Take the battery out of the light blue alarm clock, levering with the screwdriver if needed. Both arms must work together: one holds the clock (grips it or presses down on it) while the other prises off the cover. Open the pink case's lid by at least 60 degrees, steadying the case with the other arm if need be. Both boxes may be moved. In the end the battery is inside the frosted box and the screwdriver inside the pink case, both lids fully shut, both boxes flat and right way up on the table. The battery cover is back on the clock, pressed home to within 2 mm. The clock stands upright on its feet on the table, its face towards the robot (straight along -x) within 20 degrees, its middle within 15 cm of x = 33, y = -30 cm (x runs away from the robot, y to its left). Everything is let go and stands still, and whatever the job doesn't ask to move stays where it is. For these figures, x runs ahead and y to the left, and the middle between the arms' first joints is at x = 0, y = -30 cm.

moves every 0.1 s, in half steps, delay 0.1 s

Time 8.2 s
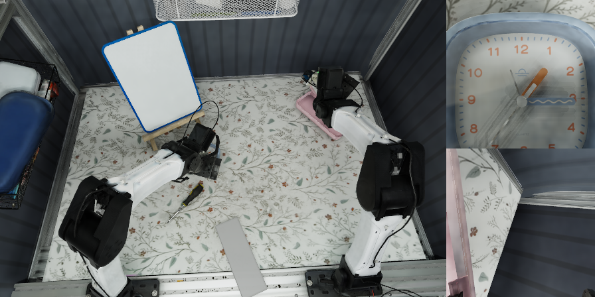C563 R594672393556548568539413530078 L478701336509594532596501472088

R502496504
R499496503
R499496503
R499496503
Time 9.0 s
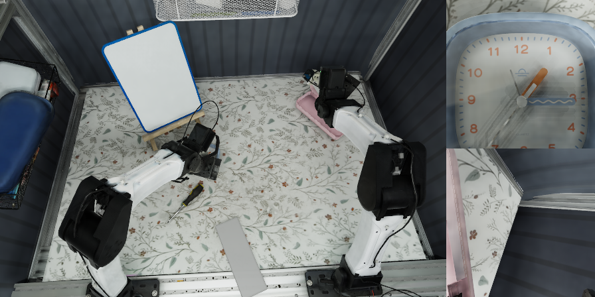C563 R595672394554548569540413530078 L478701336509595531596501472088

hold
hold
L506482494
L515464490
L537454476502502499490
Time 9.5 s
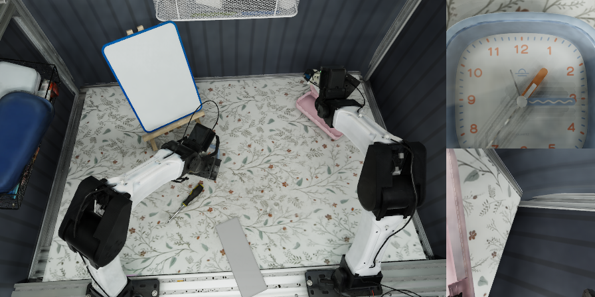C563 R595672394554548569540413529078 L477701334507596529596501471088

L560446468504504495490
L559448483510504493490
L564450489514502493490
L570454490518500491490
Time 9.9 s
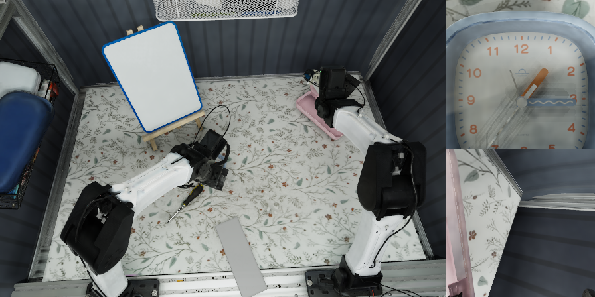C563 R595672394554548569540413529078 L485698325507597522594501466088

L571458494518498491490
L581464487519500490490
L584470487519500488490
L574476495519498490490
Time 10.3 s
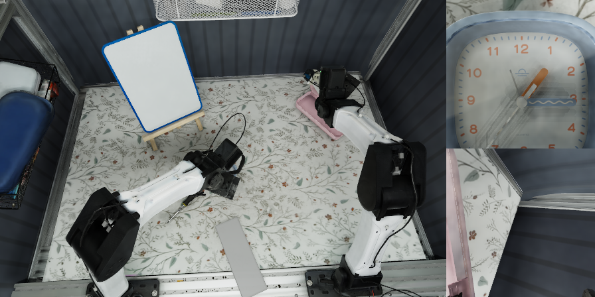C563 R595672394554548569540413529078 L494698317507597522593502462088

L572486498519498488490
L569498502518496491490
R485502488 L558508512518494491490
R467506477 L550514521517494489490
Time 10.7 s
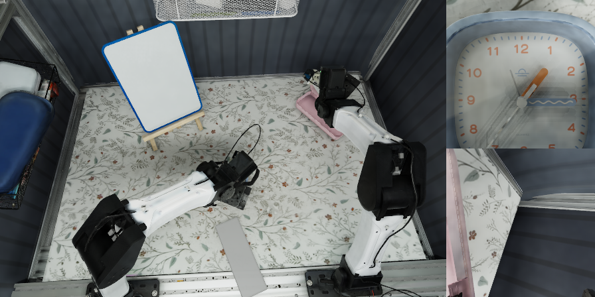C563 R595672394554548569540413529078 L501698311508597523592502460088

R445502461 L538516530517494489490
R429490451502500504500 L529516534517494489490
R416472447506500515500 L524514533516494492490
R416464443507502526500 L519512528512496493490
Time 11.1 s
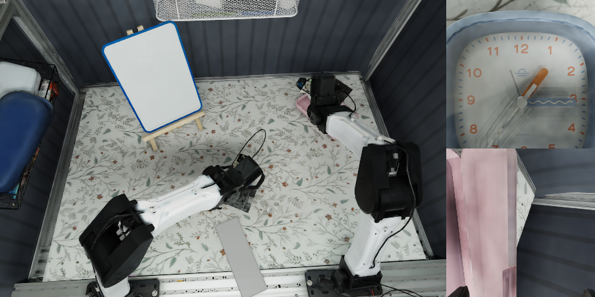C563 R586676388553550568539414533078 L503700312510596524592501461088

R425478440502504538500 L519508528512496493490
R429498434495506546500 L518506525512496493490
R428520432489506551500 L518506525512496493514
R423530427483506554500 L518506525511496494500
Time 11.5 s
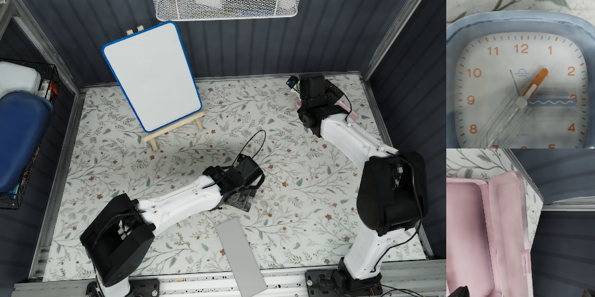C563 R576672382545557568555422530078 L504701312510596526592501461088

R419530428480508556500 L516506521511496494500
R419526428480510556500 L513502516509498495500
R418518430478514557500 L506490503505498497500
R417508433480516556500 L499480489
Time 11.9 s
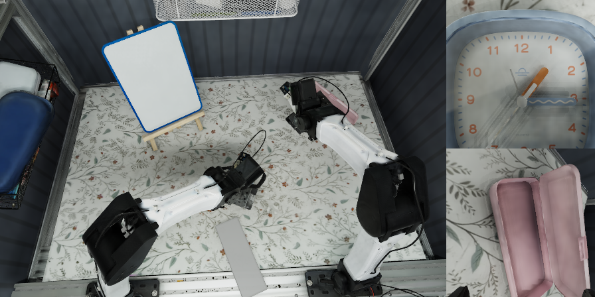C563 R564679372531575559575443534078 L505701315511595530593501463088

R418500435479520554500 L493462479
R419502432475522552500 L487444471497498499500
R421504431472526549504 L481430472494490497500
R422508430468528546500 L474420476490482494500
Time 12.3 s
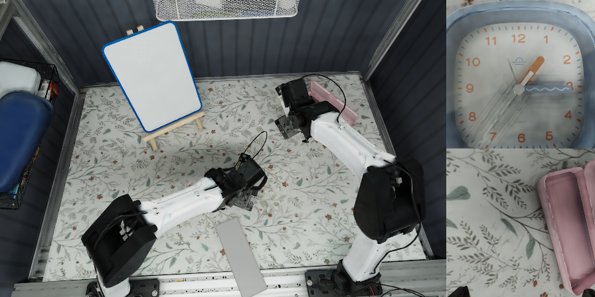C563 R554679366519584551588462530079 L504698312510595529593501464088

R425518427463530542500 L468428483485472492500
R428532423459532538500 L467436488478464489500
R428542420454534533500 L465446489475458486500
R430544419451534531500 L461452491472454485500
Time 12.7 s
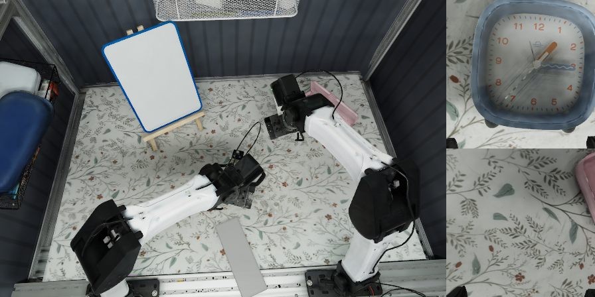C563 R544679360508592539597483520082 L501692312508597524598497479088

R431536421451536528500 L462452488472452485500
R433530420450538526500 L466450486472452485500
R436528418450540522505 L466450486471452484500
R438528417449540518505 L466452486469452485500
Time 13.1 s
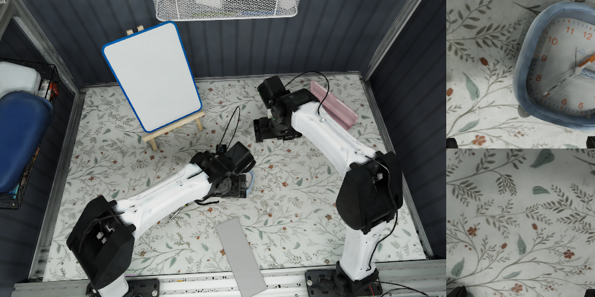C563 R534683353500597522600499505084 L496690312508599515600492504088

R439528415447542515500 L465454485469452485500
R440528416447542510500 L467456484469452485500
R442526415445542507500 L467460481469452485500
R445524414446542504500 L467462481469452485500
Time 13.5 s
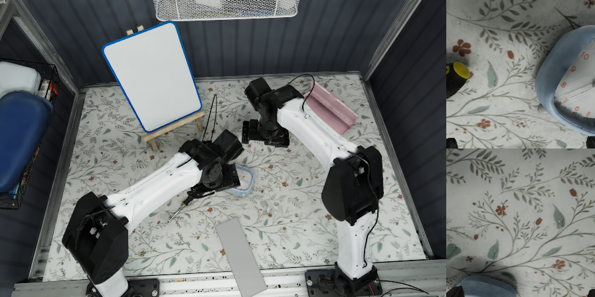C563 R524686347494600505599506486086 L491687313511599505595488530088

R447522413444544500500 L468462483469452485500
R451518411444544498500 L468462483471452484500
R467512425455532497500 L479462482477466487500
R486508435464520496500 L481464481476466485500
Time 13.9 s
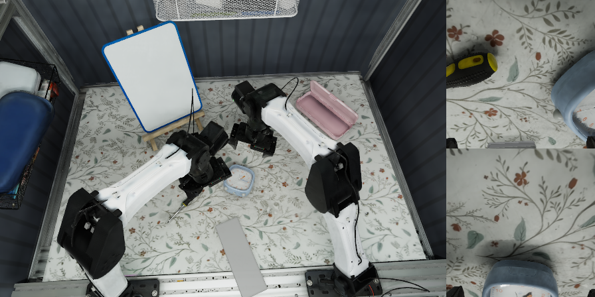C563 R515689342490599490594506467086 L485687314515599497584489553088

R500502448472512494500 L479464482476462485500
R503500458478506493500 L474464484473456483500
R504502464481504494500 L467466486471452484500
R505504463483502493500 L472468481471454484500
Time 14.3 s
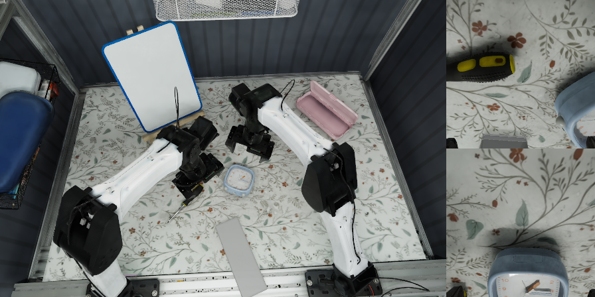C563 R514688339489598485593504462086 L481686315521597491572491569088

R505506466486500494500 L476468476472460485500
R504504473488500495500 L481472472475466486500
R502502483491500496500 L482474471476470488500
R503504489494500497500 L482476471477472490500
